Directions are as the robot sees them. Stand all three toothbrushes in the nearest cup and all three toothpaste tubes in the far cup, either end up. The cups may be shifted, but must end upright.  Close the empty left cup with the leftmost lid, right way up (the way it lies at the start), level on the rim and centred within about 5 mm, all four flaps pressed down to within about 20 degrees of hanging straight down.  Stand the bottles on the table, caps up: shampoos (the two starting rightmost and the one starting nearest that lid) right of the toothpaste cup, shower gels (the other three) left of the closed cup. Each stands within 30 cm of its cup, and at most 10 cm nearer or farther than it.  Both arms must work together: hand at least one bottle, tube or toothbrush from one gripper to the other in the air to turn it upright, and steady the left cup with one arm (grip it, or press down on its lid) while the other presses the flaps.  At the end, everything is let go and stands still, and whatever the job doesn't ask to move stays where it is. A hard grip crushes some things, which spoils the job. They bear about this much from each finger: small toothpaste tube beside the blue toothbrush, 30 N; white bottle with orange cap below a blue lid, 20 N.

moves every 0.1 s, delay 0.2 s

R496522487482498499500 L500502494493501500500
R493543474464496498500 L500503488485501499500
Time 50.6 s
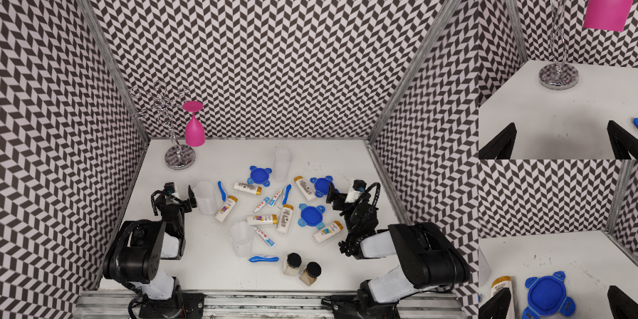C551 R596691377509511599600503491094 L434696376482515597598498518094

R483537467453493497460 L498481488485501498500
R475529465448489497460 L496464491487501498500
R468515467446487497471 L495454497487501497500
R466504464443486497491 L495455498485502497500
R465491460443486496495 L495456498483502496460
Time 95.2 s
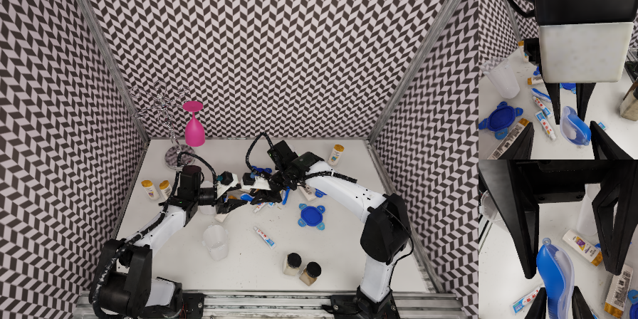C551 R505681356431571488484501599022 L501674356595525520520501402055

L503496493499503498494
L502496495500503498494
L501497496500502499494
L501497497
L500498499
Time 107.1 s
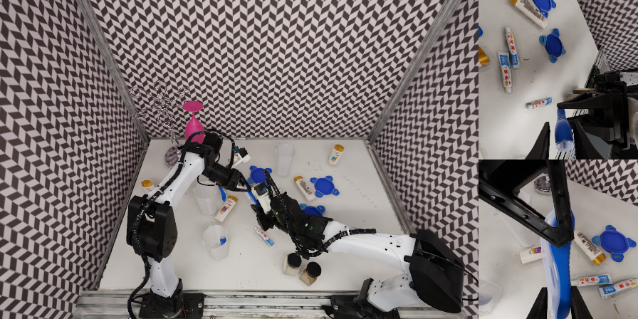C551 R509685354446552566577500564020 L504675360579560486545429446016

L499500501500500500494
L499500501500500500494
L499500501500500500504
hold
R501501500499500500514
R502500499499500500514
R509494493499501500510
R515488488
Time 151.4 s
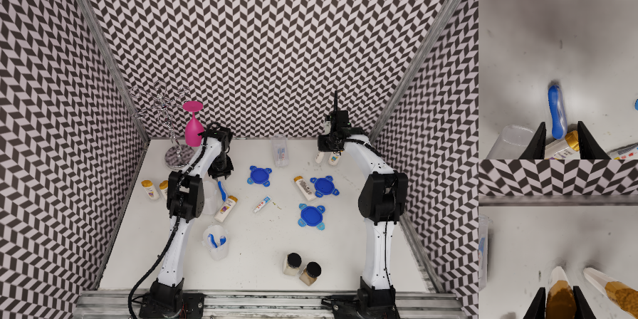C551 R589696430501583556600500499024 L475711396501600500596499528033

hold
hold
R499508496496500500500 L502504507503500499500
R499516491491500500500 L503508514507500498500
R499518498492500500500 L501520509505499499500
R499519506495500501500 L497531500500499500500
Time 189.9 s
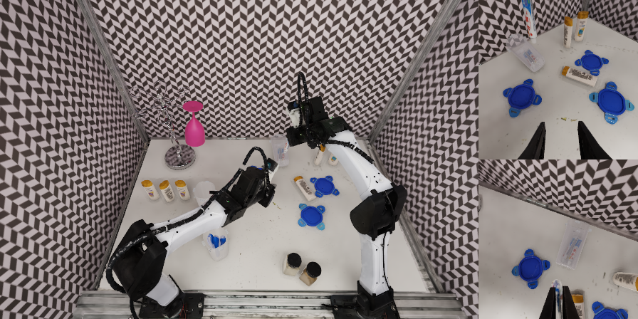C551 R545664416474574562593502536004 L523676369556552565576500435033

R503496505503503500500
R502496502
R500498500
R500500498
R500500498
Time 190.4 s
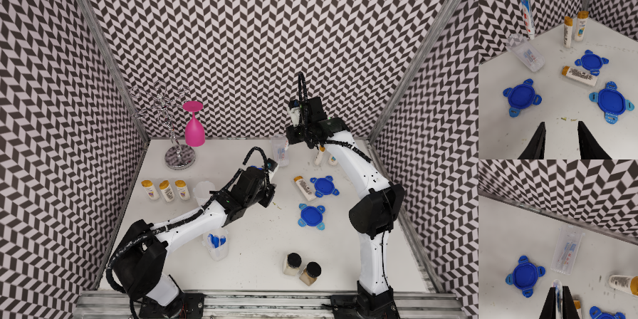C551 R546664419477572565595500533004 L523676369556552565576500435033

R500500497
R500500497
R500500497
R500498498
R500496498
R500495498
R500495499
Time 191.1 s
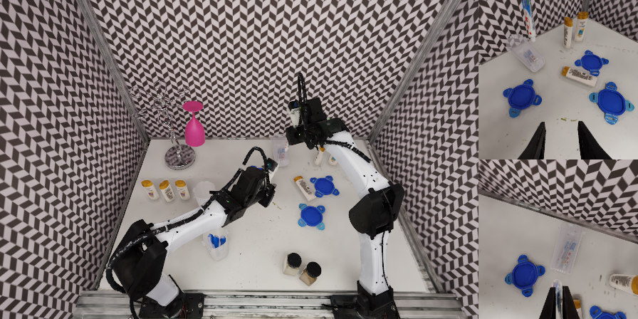C551 R546665418478573565595500533004 L523676369556552565576500435033

R500495499
R500495499
R500495499
R501496499
R500496499
R499502502
R498509506
R497527508497499499500
R497544510494499498500
R496556511491500497500
R496567513490500496500
R496572513489500496500
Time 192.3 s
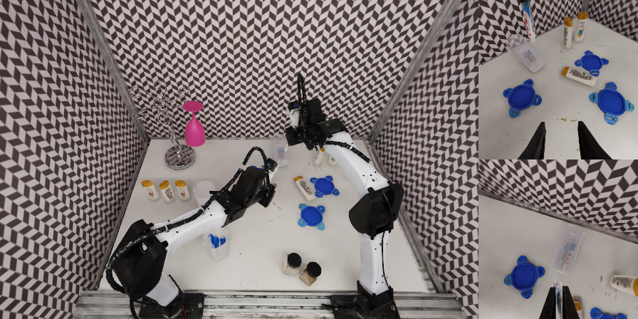C551 R546668419478573564595500533004 L523676369556552565576500435033

R497569511489500496500
R497559510491500496500
R498552509492500497500
R498540507494499498500
R498532506496499498500
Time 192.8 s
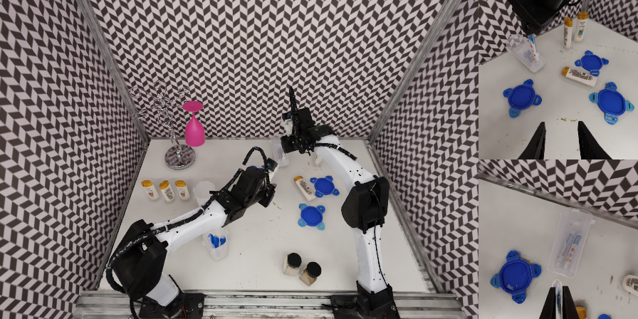C551 R545686422481580556595500533004 L523676369556552565576500435033

R500524503496500498511
R501522501495500498511
R503513494494500498507
R505503488493500497500
R504494491495500498500
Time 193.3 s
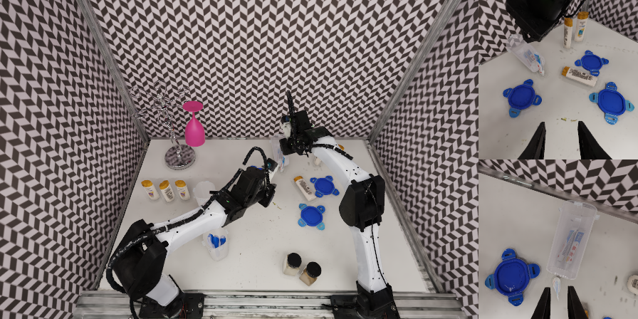C551 R545688422481581555595500533014 L523676369556552565576500435033

R502484497499500500500
R501488500
hold
R502508497497500499500
R502508497497500499500
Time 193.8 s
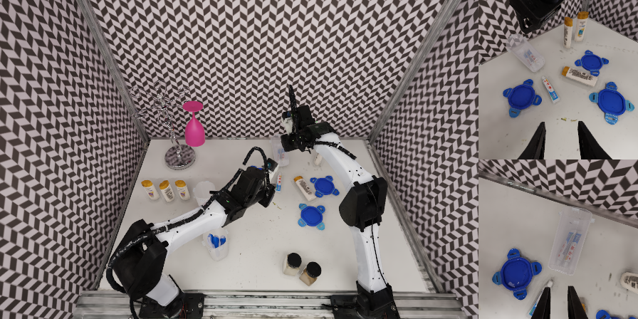C551 R545682421481581556595500533014 L523676369556552565576500435033

R502508498497500499500
R501508498497500499500
R501507499
R501505501
R500504502
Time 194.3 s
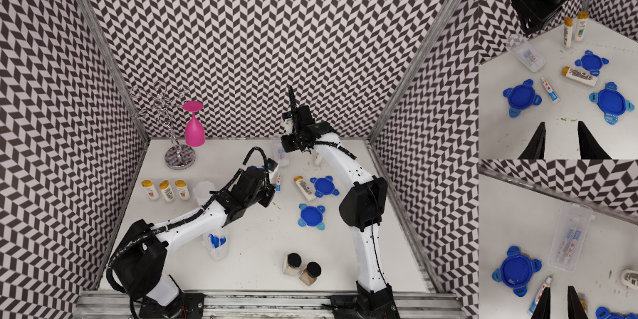C551 R545682420481582554595500533014 L523676369556552565576500435033

R500505502
R500507502
R500509501
R500508501
R500506501
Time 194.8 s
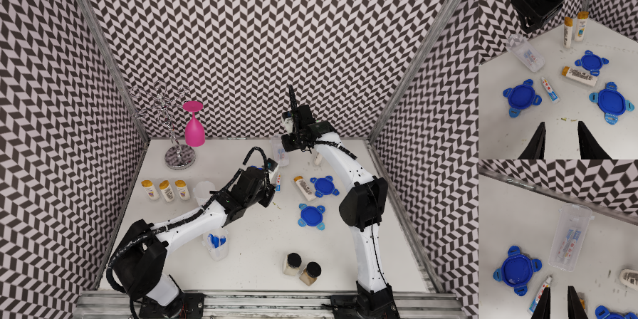C551 R545682420481582554595500533014 L523676369556552565576500435033

R500503500
hold
hold
hold
R500496507504503501540 L488503489496504507500
R499493513508506503540 L475506478493508514500
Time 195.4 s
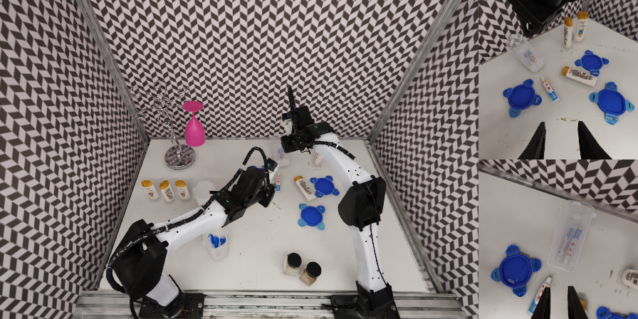C551 R545684420482583553595500533014 L523676369556552565576500435033

R500503516509511503540 L456502470491512518500
R501514514508514502540 L441490465491516518500
R501517512508517502530 L432482466491517515500
R499514511510517503511 L433483464490519513500
R498511511511517503500 L437484463489521508500
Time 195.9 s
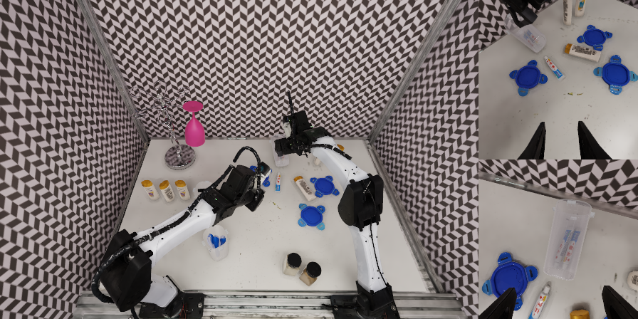C551 R546693423487582556597500523093 L507676362550566556570507429033

R499511510511517503500 L440483462489522504500
R499509511510514502500 L443481466492519499500
R498512511507510501500 L448478470494517496500
R498516515505507501500 L458477476498514494500
R499524518503505500500 L467476481500511493500
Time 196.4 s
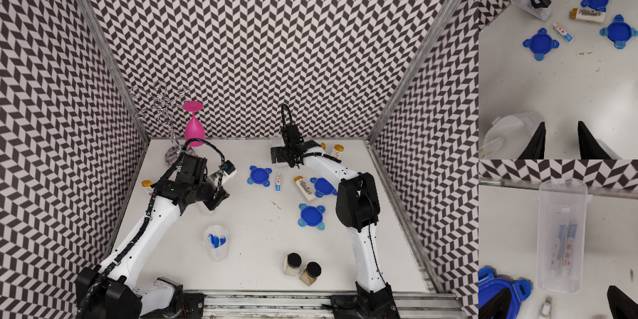C551 R546703425495579562600501508093 L478672357550576542562503421033

R499529520502503499500 L481479484502509493500
R500524522502503499500 L489482488502506494500
R501514522504503500495 L499484489502506495500
R501506520505502500495 L503485490502505496500
R503503517504503500490 L506485491502505496500
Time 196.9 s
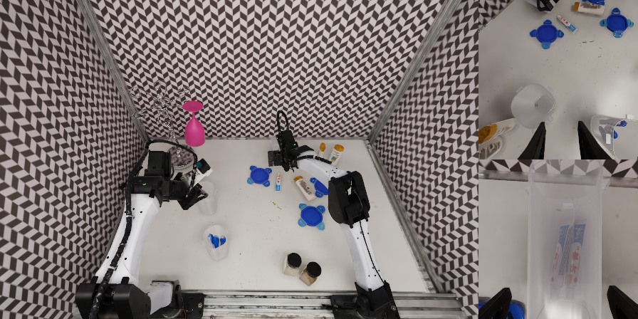C551 R544716429496580561600500506091 L466669356554574540560500420033

R504503516504503500490 L506486492502504496500
R505502513503502500490 L505486493502503496500
R505502509502502499490 L505486493502503496500
R504499507502502499490 L504487494502503497500
R503497506502502500490 L503491495501502498500
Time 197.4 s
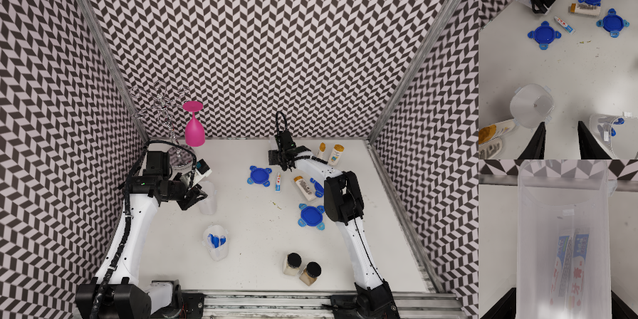C551 R544718433496579562600500505073 L466668355556573539558500418033

R503497505502501499490 L501495497
R503497504502501499495
R503497504502501499495
R503497504502502500495
R503494503502502500505
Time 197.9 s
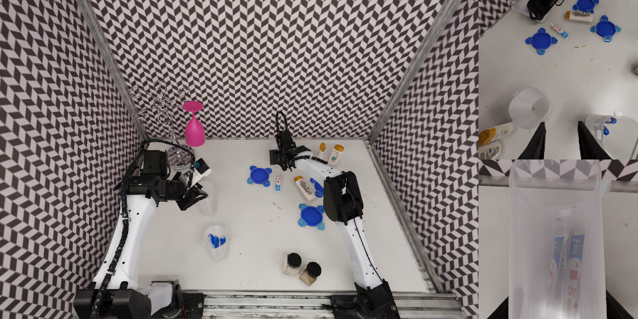C551 R544718433496578562600501505069 L467665353558572539556499417033

R503491501
R503482497501501500500
R503473494
R501456493504500501500
R499438493507500503500
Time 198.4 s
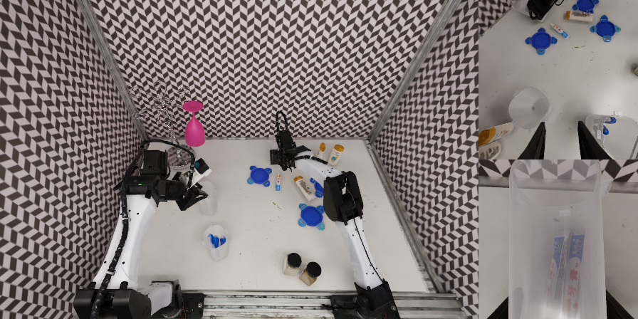C551 R545718434497578562600500504069 L467665353558571539556499417033

R495426484510499504500
R491418477513498505500
R488434460510497505500
R481452450508495504500
R477471442505494503500
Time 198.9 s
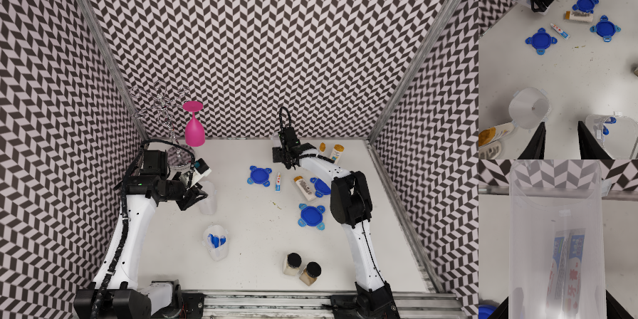C551 R546705427497576565600500505069 L467665353558571539556499417033

R477480440504494503500
R479482443504495503500
R481479446505496504500
R480479448506497505500
R480481448507497505500
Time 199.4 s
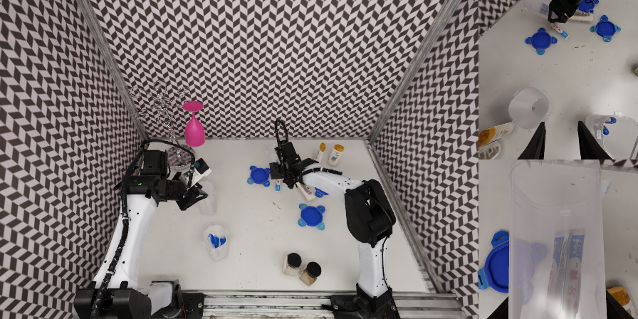C551 R539706402493579562599499513069 L467665354558572539556499417033

R479487446506497505500
R480491446505497505500
R481495447504497504500
R483496448504498504500
R485496454504498503500
